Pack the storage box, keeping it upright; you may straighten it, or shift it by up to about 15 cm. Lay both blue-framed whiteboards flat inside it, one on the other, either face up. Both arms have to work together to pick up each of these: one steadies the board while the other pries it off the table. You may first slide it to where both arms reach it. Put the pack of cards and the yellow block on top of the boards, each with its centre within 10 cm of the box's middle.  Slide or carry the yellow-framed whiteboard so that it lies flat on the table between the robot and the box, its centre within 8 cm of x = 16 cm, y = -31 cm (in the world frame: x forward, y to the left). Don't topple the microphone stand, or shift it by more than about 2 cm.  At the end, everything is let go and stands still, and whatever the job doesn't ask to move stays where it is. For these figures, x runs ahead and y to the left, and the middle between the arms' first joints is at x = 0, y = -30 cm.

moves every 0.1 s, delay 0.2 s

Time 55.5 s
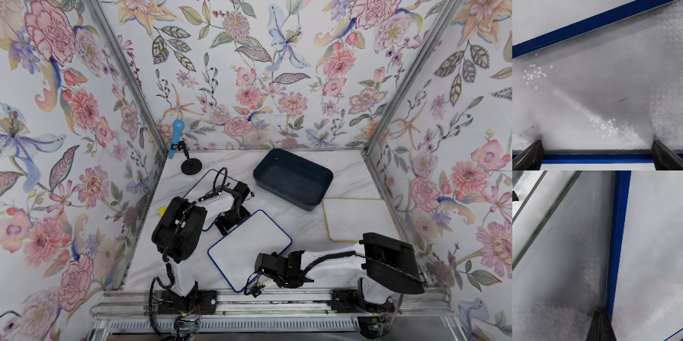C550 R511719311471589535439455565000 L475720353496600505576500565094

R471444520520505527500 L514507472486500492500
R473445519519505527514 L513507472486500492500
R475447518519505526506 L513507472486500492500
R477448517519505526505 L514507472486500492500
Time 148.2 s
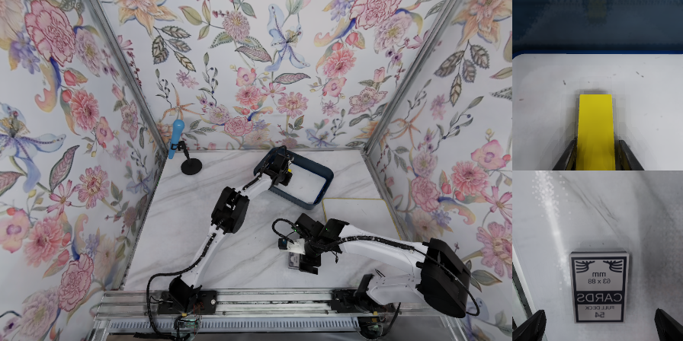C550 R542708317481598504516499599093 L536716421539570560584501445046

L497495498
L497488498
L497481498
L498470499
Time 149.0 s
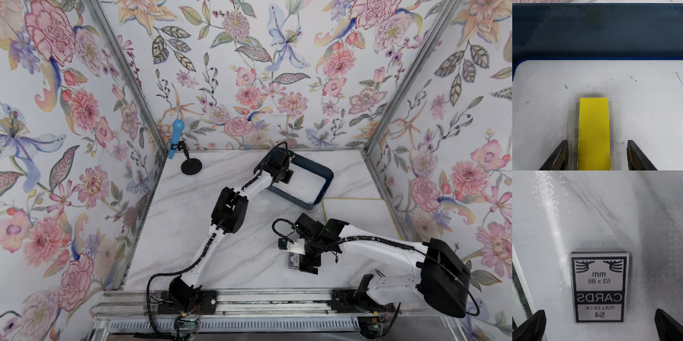C550 R542708317481598504516499599093 L537710421538571558583500445051

L496477497
L494489496
L495491497
L496489498
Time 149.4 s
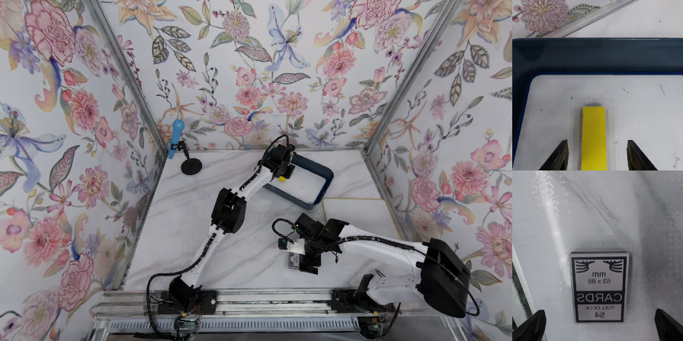C550 R542708317481598504516499599093 L537704421538571558583500445051

L496488499
L497487500
L498486501
L499485502503499498500
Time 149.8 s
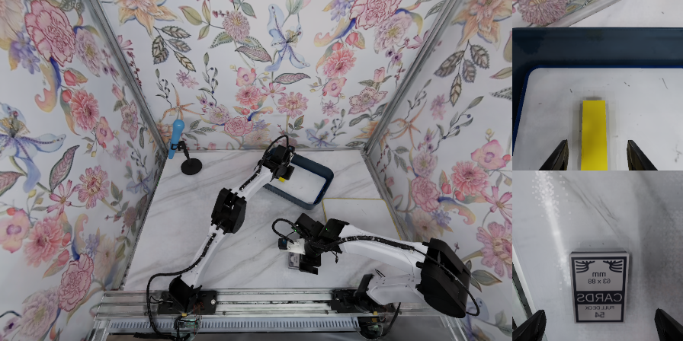C550 R542708317481598504516499599093 L536705420537574557583500445051

L500485502503499498500
L501485502503499498500
L501488502503500498500
L501494502
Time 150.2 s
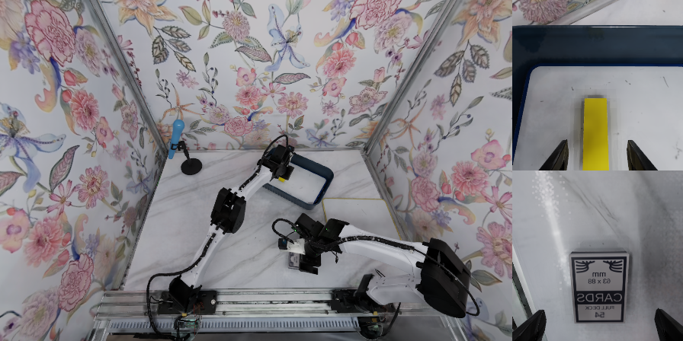C550 R542708317481598504516499599093 L535703420537573557583500445051

hold
L501503501
L500505500
L500505500
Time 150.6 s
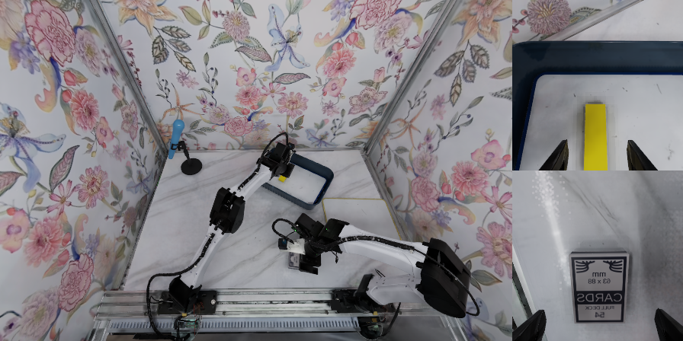C550 R542708317481598504516499599093 L536700421539571559583500445051

L500505500
L500504500
L500504500
L499504500
L500504500
L500504500
R500504501 L496500500499499501500
R500508501 L492496500
R499516501 L482487500498498502508
R498522502 L472478500497498503508
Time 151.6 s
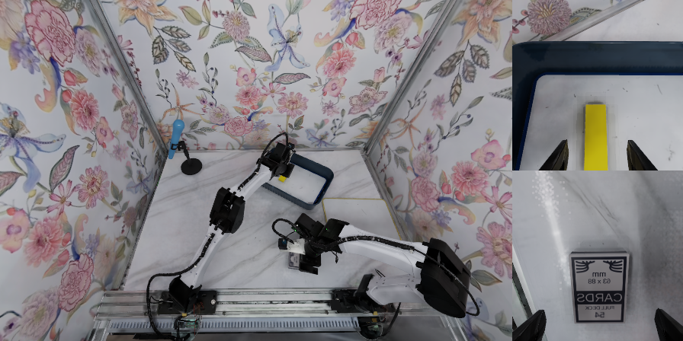C550 R542709316481598503516500599093 L535701421538571559584500445052

R497522503 L464469497497497503511
R496518504 L461459495498498503507
R495514504503500503500 L463456493499498503500
R495511504503500503500 L464461490498499503500
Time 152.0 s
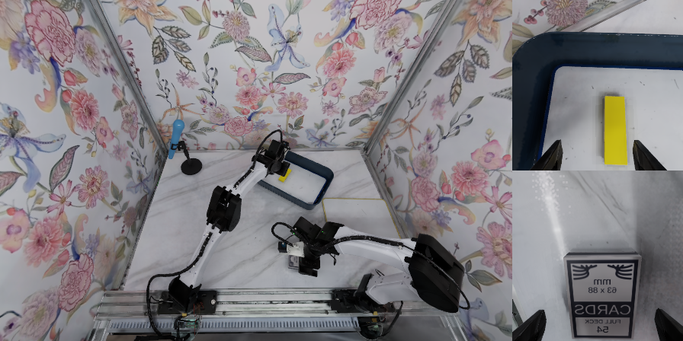C550 R543716316483599502516501599093 L525697422533574558586501449064

R496510503502500502500 L464471485496499504500
R496509504 L462479483494499505500
R497506503 L460480481494499505508
R498504502 L460478480495499504508
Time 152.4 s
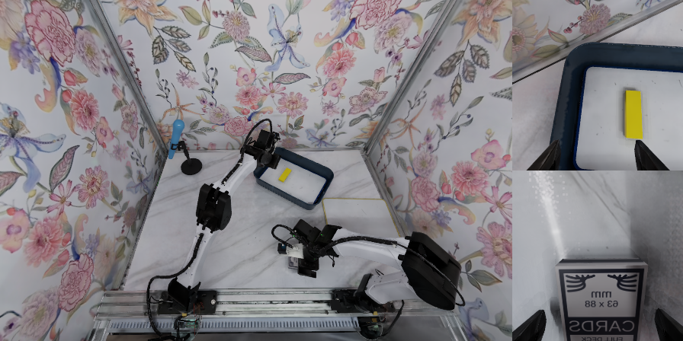C550 R543719316482598503516500599093 L514685421530575559588502453064

R498501502 L460477478495499504500
R499501502 L462475477496500503500
R499501501 L463476476496500503500
L463480474495500503500
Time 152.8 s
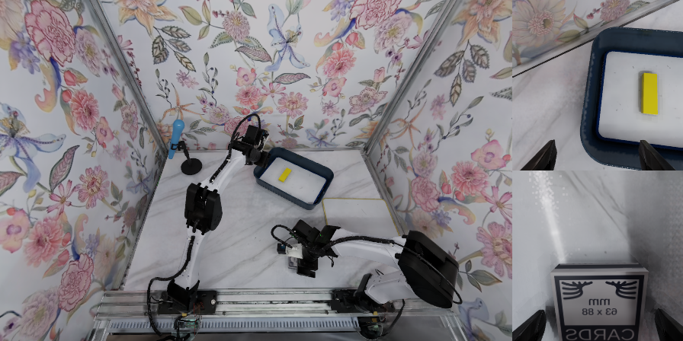C550 R542720317481598503516500599093 L500679417525578557590504456071

L463483472495499503506
L463485470495499503506
L464486469494499503500
L465485468495500503500
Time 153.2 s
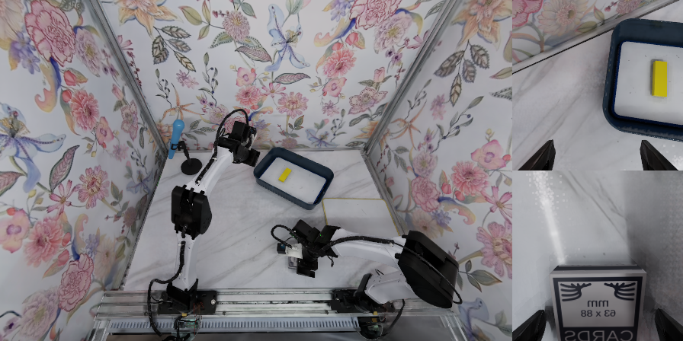C550 R542720317481598504516499599093 L488673411521580555591504459077

L466487466495500503500
L466490463494500503500
L468491462494499502506
L469492461494499502506
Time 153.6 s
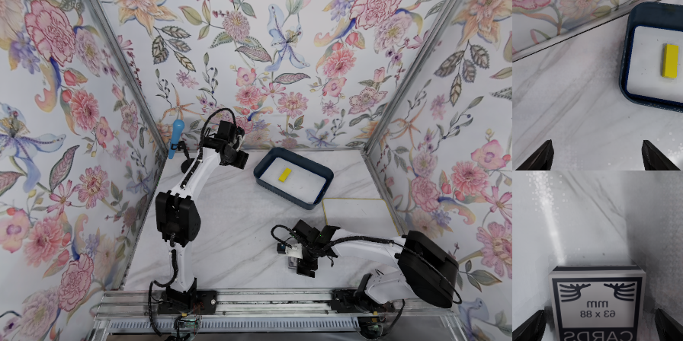C550 R542720317481598504516499599093 L476669403518583553592505462077

L469495460493499502500
L471496459493499502500
L472498458493499502500
L473500456493500502500
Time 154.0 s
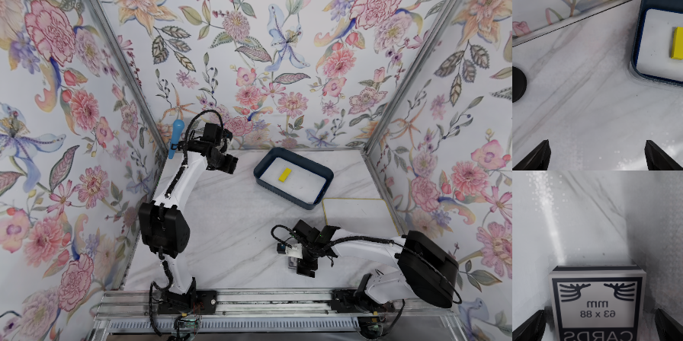C550 R542720317481598504516499599093 L464665392514585551594505466082

L474502455493500501505
L475504454493499501505
L477505454493499501500
L480507453493500501500
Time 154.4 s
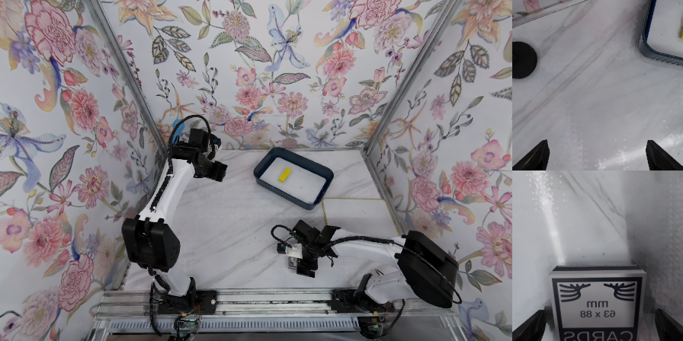C550 R542720317481598504516499599093 L455665381511587548595505469086

L481509453493500500500
L482511452492500500500
L483514452492499500500
L486516452492499500500
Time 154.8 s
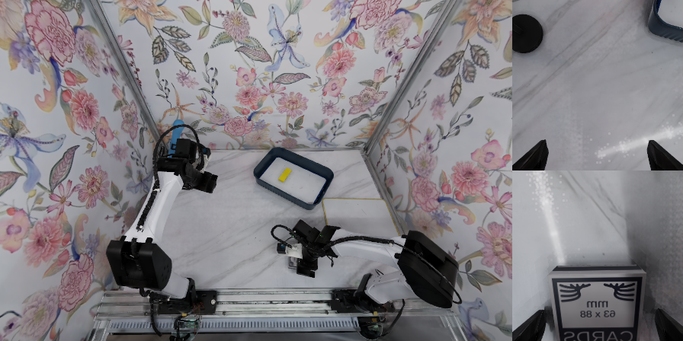C550 R542720317481598504516499599093 L447666367509589545596504472086

L487518451492499500505
L489520452493499500506
L490522454493500499500
L492523457493500499500
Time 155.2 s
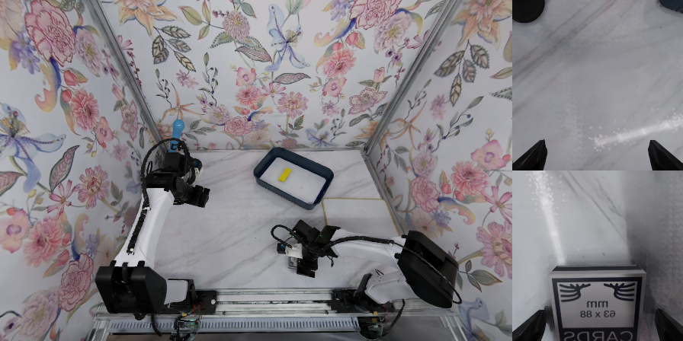C550 R542720317481598504516499599093 L442670355507591542597504475091

L496518468494501499500
L499518474494501499500
L501517478494501499500
L500518478494501499500
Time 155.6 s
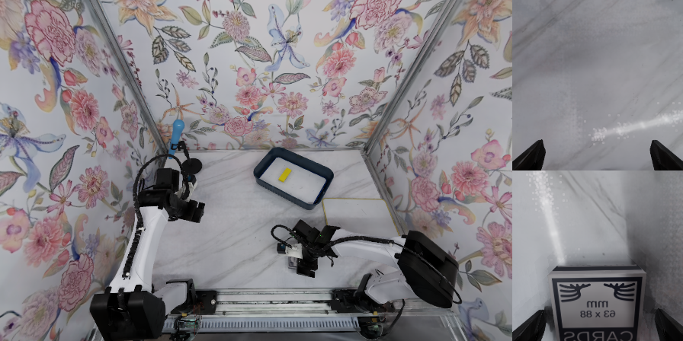C550 R542720317481598504516499599093 L439675345506592539597503477091

L500516480495501499500
L500513483496501499500
L501511485497501499500
L502510487497501499500
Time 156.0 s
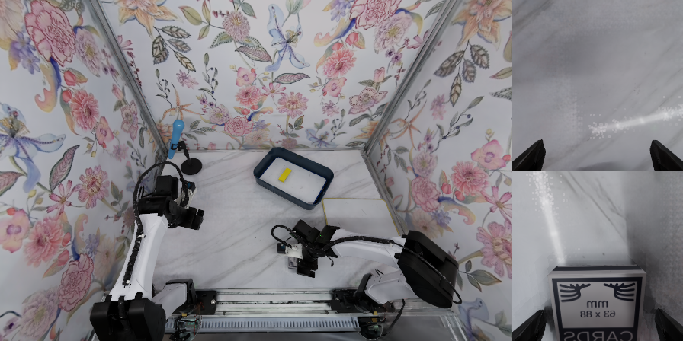C550 R542720317481598504516499599093 L438680340505593536598503478091

L502510488497501498500
L502510489497501499500
L501510489497501499500
L502507492498502499500
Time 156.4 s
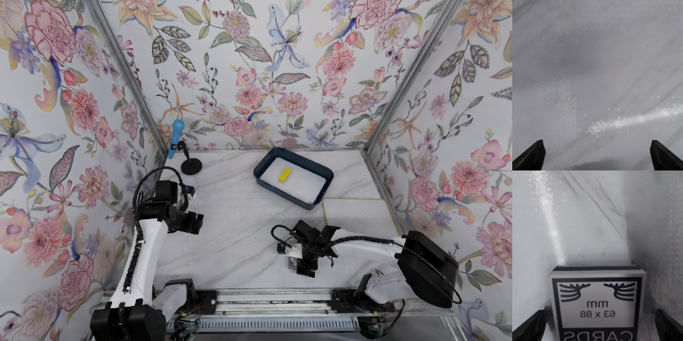C550 R542720317481598504516499599093 L438681338505593535598502479091

L502505494
L503504495
L503504495498502499500
L503504495498501499500
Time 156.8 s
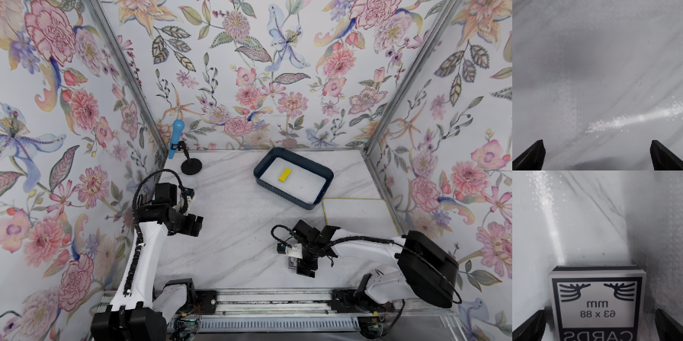C550 R542720317481598504516499599093 L438682337505593535598502479091

L503504495498501498500
L503503495498501499500
L502502497
L501501497
L501501497
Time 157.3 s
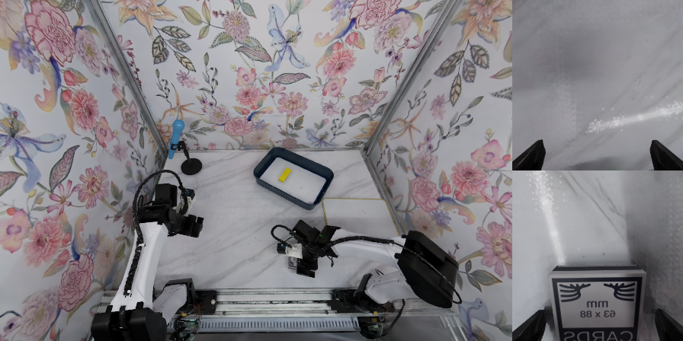C550 R542720317481598504516499599093 L438683336506593535598502478091

L501501497
L501501498
hold
hold
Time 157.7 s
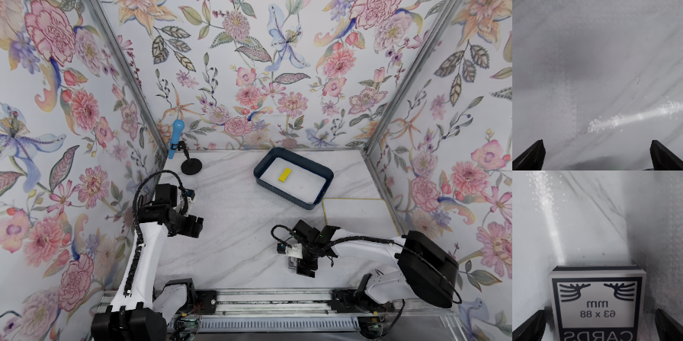C550 R542720317481598504516499599093 L438683336507594534598501478091

hold
hold
R500500501500500500487
R500500500500500500487
R500500500500500500492
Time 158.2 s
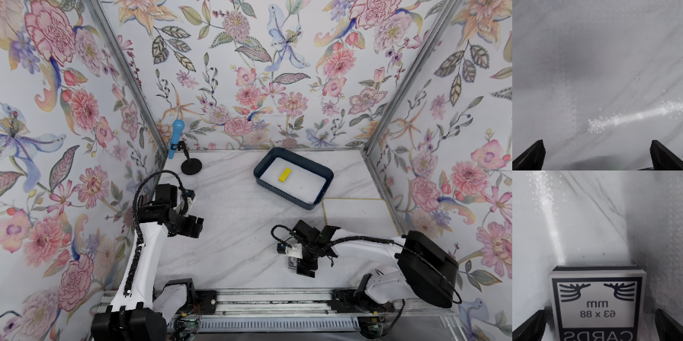C550 R542720317481598504516499599088 L438683336507594534598501478091

hold
hold
hold
R500500500500500500485
R500500500500500501485
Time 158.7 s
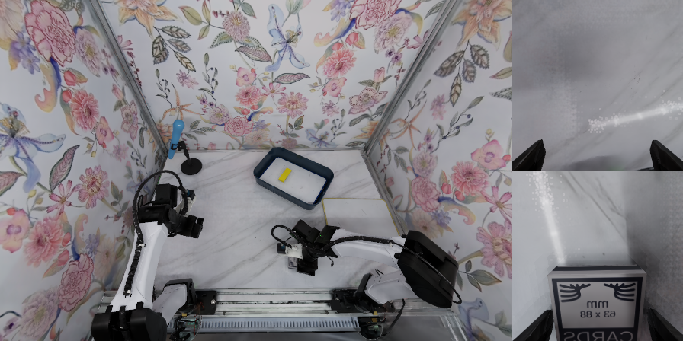C550 R542720317481598504516499599081 L438683336507594534598501478091

R500500500500500501492
hold
R498499500
R498498501
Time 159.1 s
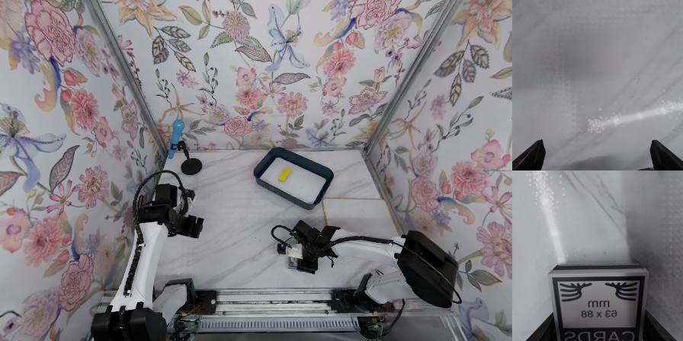C550 R542720317481598504516499599066 L438683336507594534598501478091

R498498501501499501486
R498498501501499501486
R498499501501500501489
R498499501500500501489
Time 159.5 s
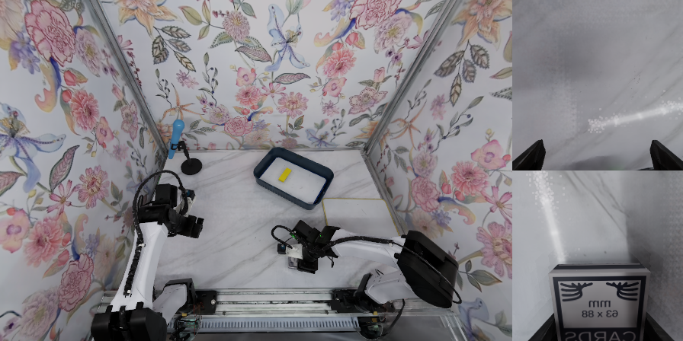C550 R542720317481598504516499599064 L438683336507594534598501478091

R498499501500500501489
R498499501
R498499501
R498496500
R499493500
R499482500
R499471500
R499459500
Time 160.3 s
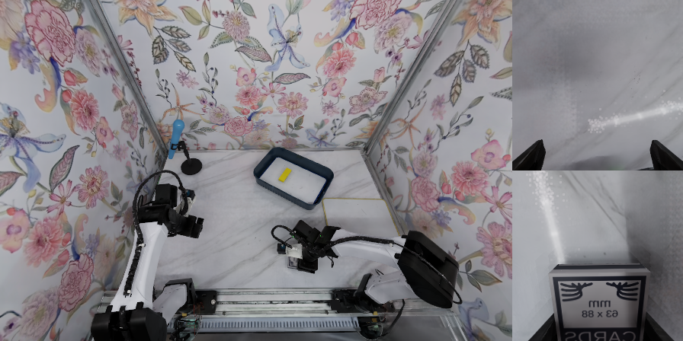C550 R542719317480598504516499599064 L438683336507594534598501478091

R499454500
R503468498
R505484495498500497490
R507496494497500496490
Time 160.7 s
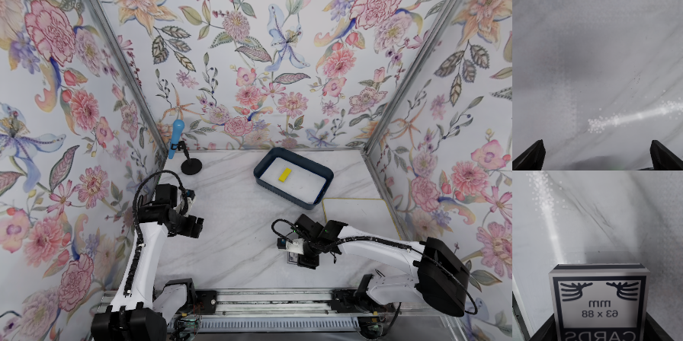C550 R540706318477597507516497599064 L438683336506594534598501478092

R506498495498500497490
R503497499
R501497500
R500496501
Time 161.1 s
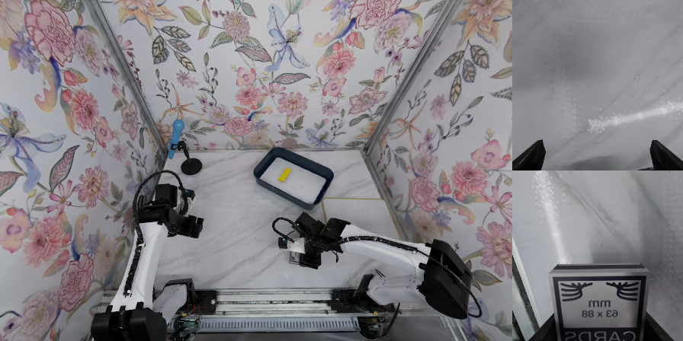C550 R542706317480598504516499599064 L438683336506594534598501478092

R499496501
R498497502
R499498501
hold
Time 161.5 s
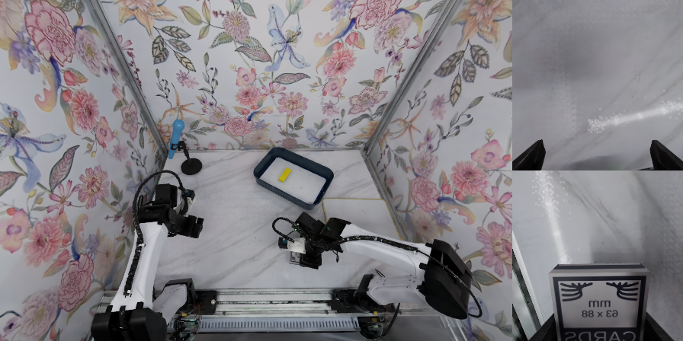C550 R542706317480598504516499599064 L438683336506594534598501478092

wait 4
R499496504500501499490
R497491507500503499490
R493482517500506499490
R492479524499510499490
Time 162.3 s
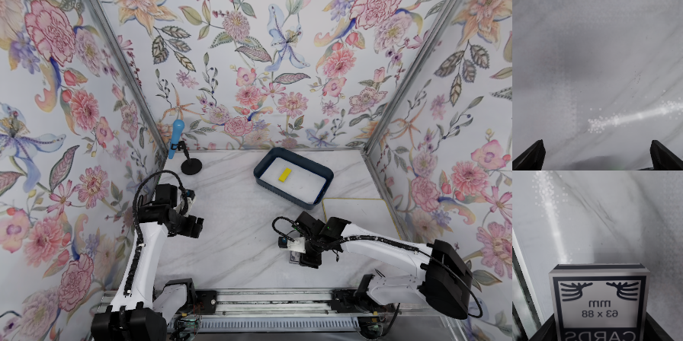C550 R540703318479598505517498599064 L438683336506594534598501478092

R492475537498516498490
R493474544497520497490
R495479545497521497490
R498486541496520497490
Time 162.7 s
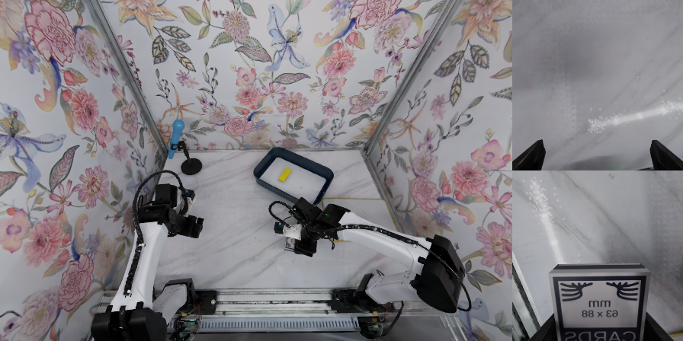C550 R536693329478597509529497596064 L438683336506594534598501478092

R502492536496519496490
R504496537496518496490
R504498539496518497490
R505499540497519497490
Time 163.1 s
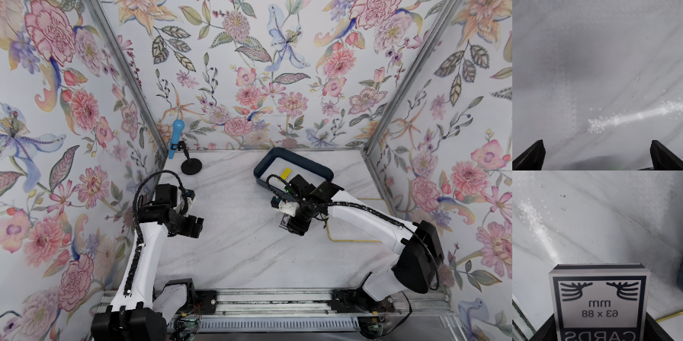C550 R534686344480597513547498588064 L438683336506594534598501478092

R506501541497519498490
R508503541497519498490
R509505541497518498490
R512507541497518498490
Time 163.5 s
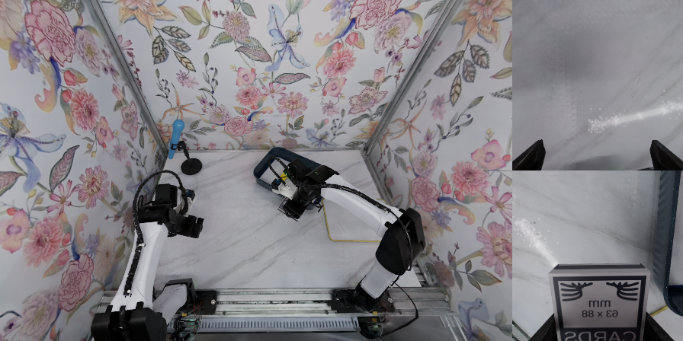C550 R535683359483597516564499577064 L438683336506594534598501478092

R513510541497518498490
R514511540497518498490
R517514540497519498490
R518516540497519498490
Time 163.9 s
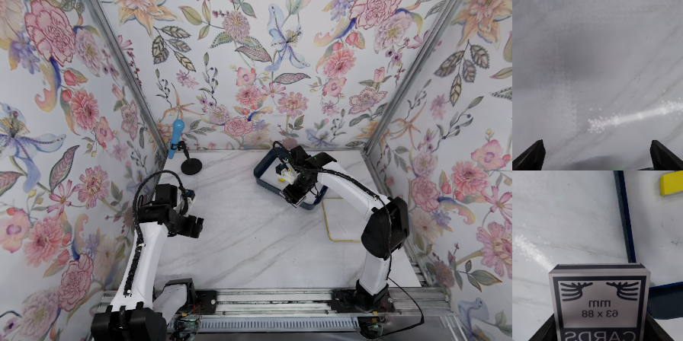C550 R537683372485597518575500566064 L438683336506594534598501478092

R520518540497519498490
R522521539497518499490
R524523537498518499490
R525525536497518499490
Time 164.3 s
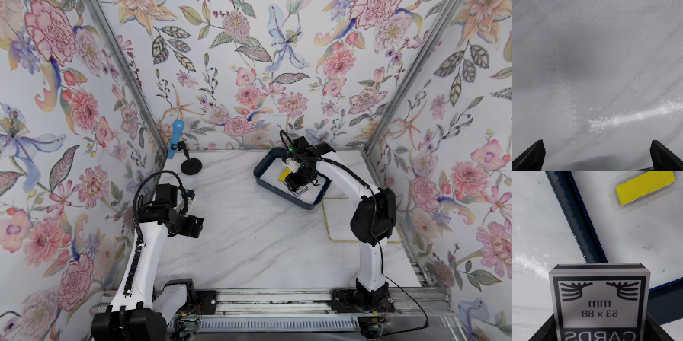C550 R544686387488597520587500550064 L438683336506594534598501478092

R517520525498513499490
R517523525498513499490
R519527524498513499490
R521531529499514499490
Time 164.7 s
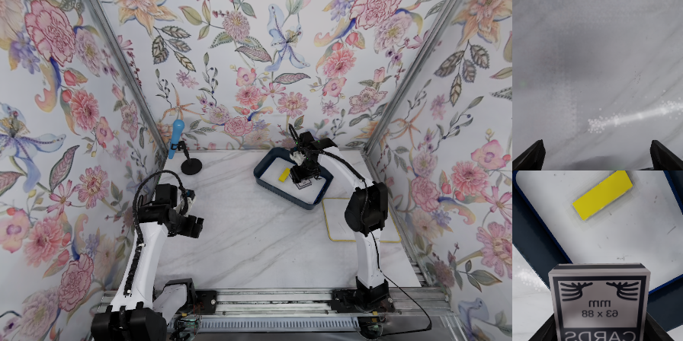C550 R550690395491597520593501537064 L438683336506594534598501478092

R524539529499514499490
R524543528500514499490
R515534521501510499490
R509535515501507499490
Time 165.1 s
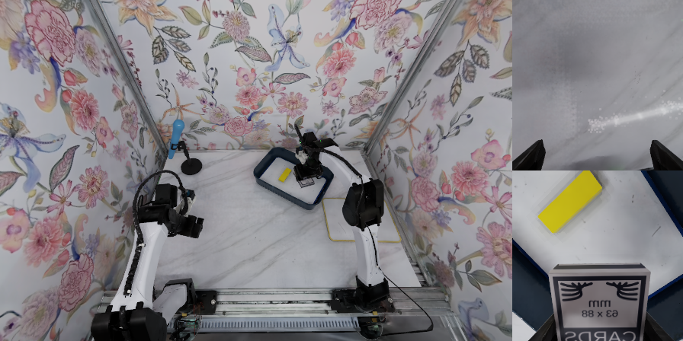C550 R556697402493598520597501526064 L438683336506594534598501478092

R506539510500504499490
R505543506499503499490
R505544505498503498490
R504539504499502499490
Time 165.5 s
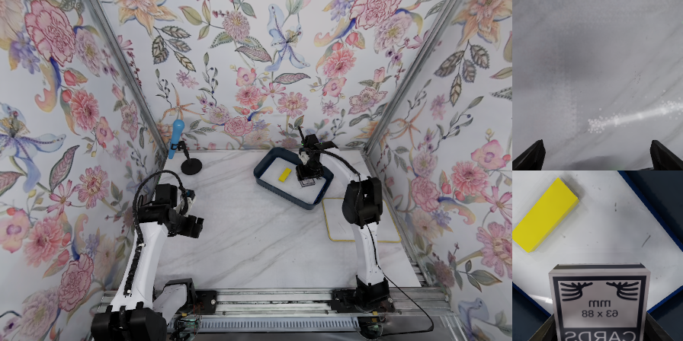C550 R557704405494597522598501522064 L438683336506594534598501478092

R504534504
R504530503
R504527503
R504524503
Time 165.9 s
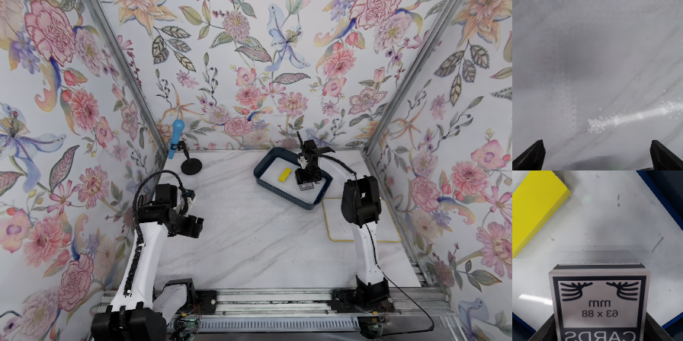C550 R557710405494597522598501521064 L438683336506594534598501478092

R504523501498502498490
R505522500497502498514
R505521499497502498506
R505519499497502498500
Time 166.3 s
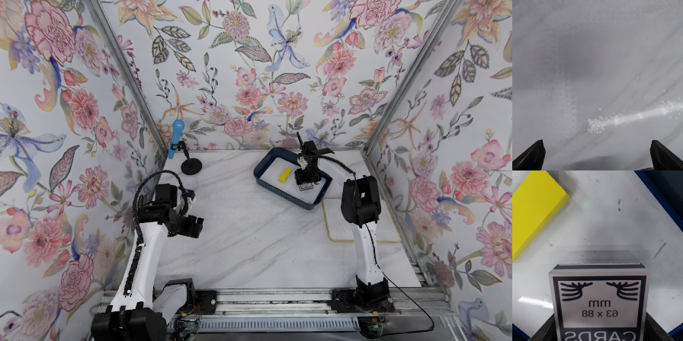C550 R557711406494597523598501521065 L438683336506594534598501478092

R505519499498502498500
R505517498498502498500
R504513498
R503508498
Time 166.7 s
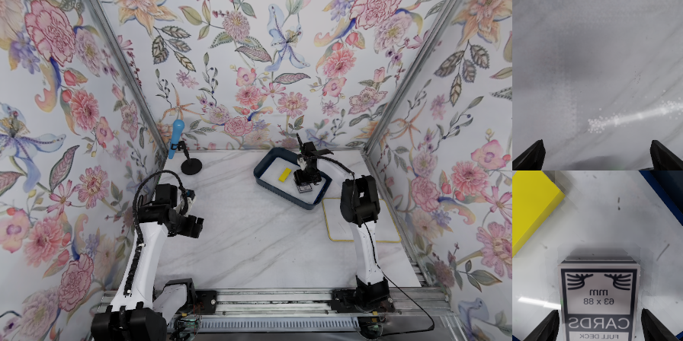C550 R558714406495597522598500520070 L438683336506594534598501478092

R502503499499500500517
R501500498499500500517
R501496498499500500509
R499492498
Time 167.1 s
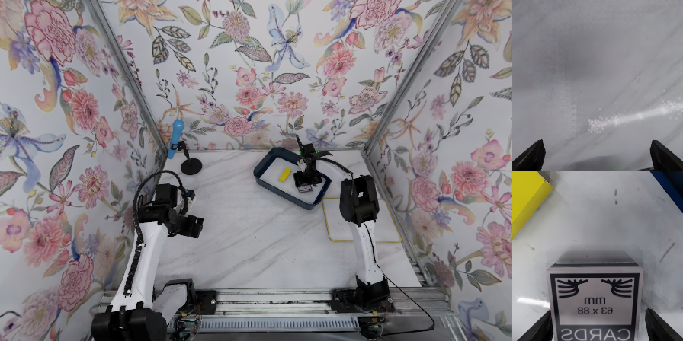C550 R559716406496597522598500519085 L438683336506594534598501478092

R499485497
R499478498
R498467499
R498460500
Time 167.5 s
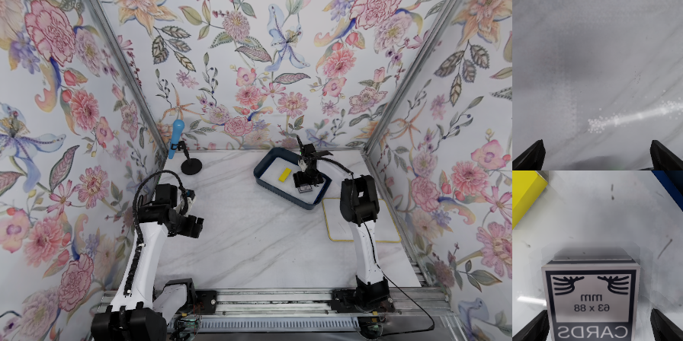C550 R559714406496598520598500519085 L438683336506594534598501478092

R499457498
R499457496
R500468494
R500479493
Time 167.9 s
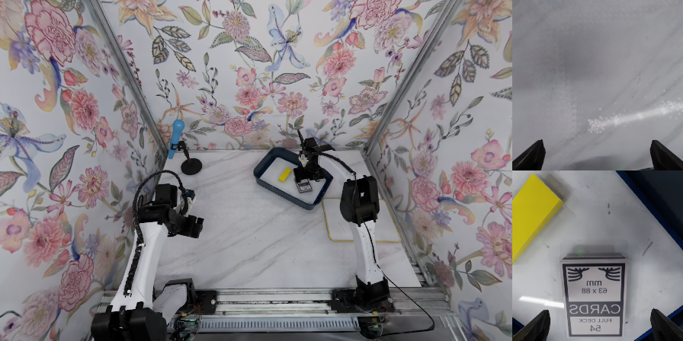C550 R558704407496597522598500519085 L438683336506594534598501478092

R500488492
R500489494
R499488497
R499488498
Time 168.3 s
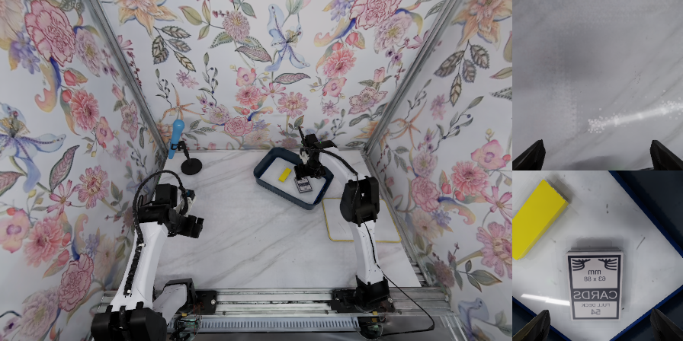C550 R559703406496598520598500519085 L438683336506594534598501478092

R498488499
R498489500
R498490501
R498491501
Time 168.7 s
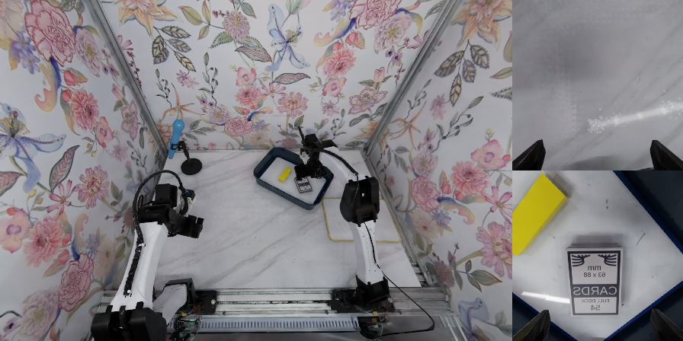C550 R559702405496598519598500519085 L438683336506594534598501478092

R498491501
R498493501
R499495500
R499498500
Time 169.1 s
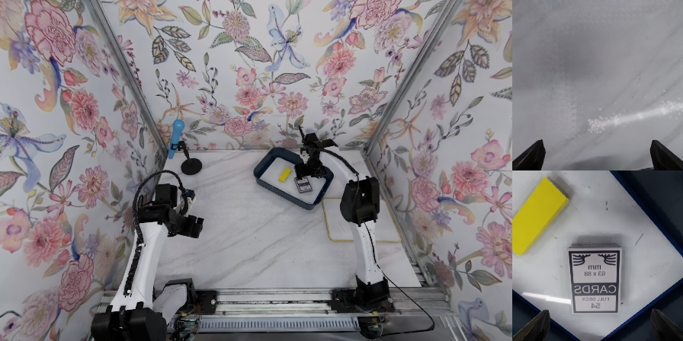C550 R559700406496598520598500519085 L438683336506594534598501478092

hold
hold
R499502500
R499502500
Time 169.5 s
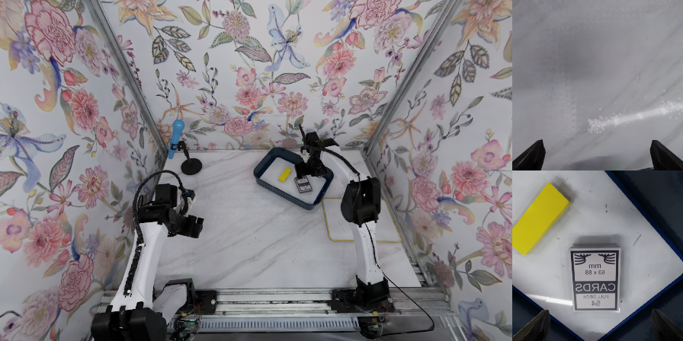C550 R559700406496598521598500519085 L438683336506594534598501478092

R500502500
R500502500
hold
R499502500
hold
R503498501
R507494502
R517487502500501500500
R528482503500503500500
R539483502500504500500
R545482500500504500500
R540482498
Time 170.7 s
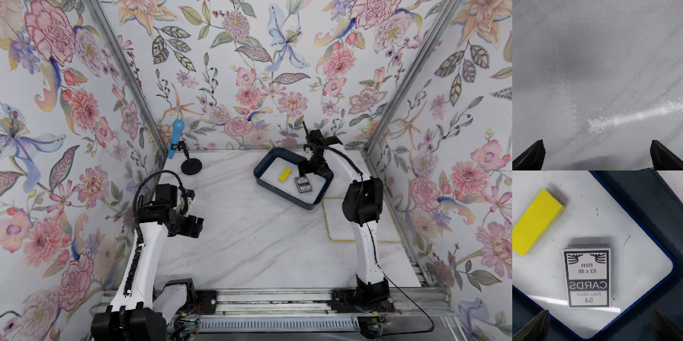C550 R565696407496598522599500516085 L438683336506594534598501478092

R540486496500502499505
R540491494500502500505
R540495493500502500500
R543501492500502500500
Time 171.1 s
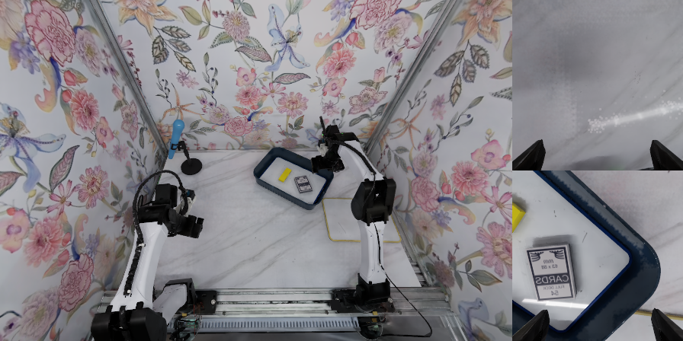C550 R581691407498597523600500509090 L438683336506594534598501478092

R543504494501502500500
R540506495501502500500
R539509494502502500500
R538511494503502500500
